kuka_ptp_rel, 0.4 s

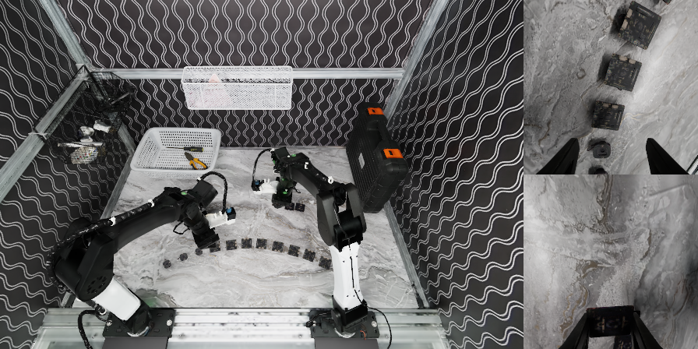R joints 22 122 99 -60 -9 -60, 398 -120 66, 5 19 -98, 99 -14 2, 37. L joints -33 93 64 -53 12 31, 240 111 81, -2 -24 -97, -90 -43 12, 61. Camera -125 -62 879, 63 0 -78, 0 -100 0

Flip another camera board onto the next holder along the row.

R: PTP_REL {A1 -1.31, A2 -11.90, A3 -15.57, A4 13.50, A5 -10.34, A6 0.64}
R: GRIP(31.8)
L: PTP_REL {A1 5.93, A2 -3.96, A3 -2.51, A4 5.03, A5 12.71, A6 -6.47}
L: GRIP(66.6)
